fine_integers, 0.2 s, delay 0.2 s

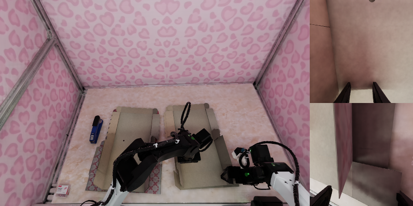R 152 -242 32, 21 39 -89, 2 -92 -40, 86. L 254 -60 20, 18 -8 -98, 1 -100 8, 32. Camera -100 65 897, 63 2 -78, -3 -100 -5
15207,-24220,3154,-27141,290,-3011,8604,25375,-6005,2007,30481,282,2781,3151

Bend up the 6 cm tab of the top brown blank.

15413,-23408,5295,-26783,594,-3140,8696,25551,-5927,1207,30608,364,2863,3235
